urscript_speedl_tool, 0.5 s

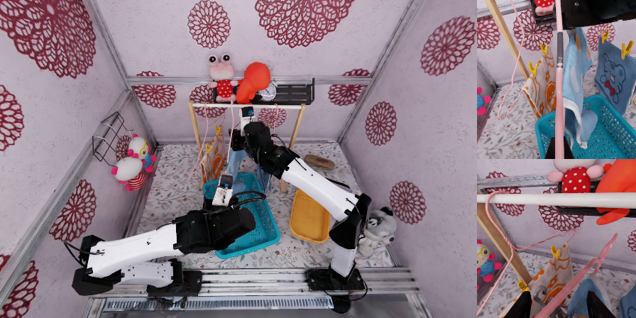R -7 497 556, -40 26 88, 91 17 37, 49. L -54 549 334, -1 27 96, 98 20 -5, 3. Camera 896, 0 76 64, 100 0 0

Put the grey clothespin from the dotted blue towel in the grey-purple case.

speedl(in_tool([0.001, 0.001, 0.000, 0.00, -0.01, 0.00]), a=5) # right
rq_move(117) # right
speedl(in_tool([0.000, 0.000, 0.000, 0.00, 0.00, 0.00]), a=5) # left
rq_move(255) # left
